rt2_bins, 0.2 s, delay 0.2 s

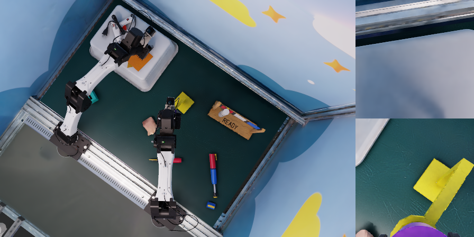R 394 -48 184, 52 28 -81, 49 -87 1, 50. L 599 240 143, 60 -10 -79, -17 -99 -1, 47. Camera 313 -144 1471, 6 4 -100, 58 -81 0

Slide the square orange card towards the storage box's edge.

0 128 128 128 128 128 128 134 117 127 127 129 132 116 128
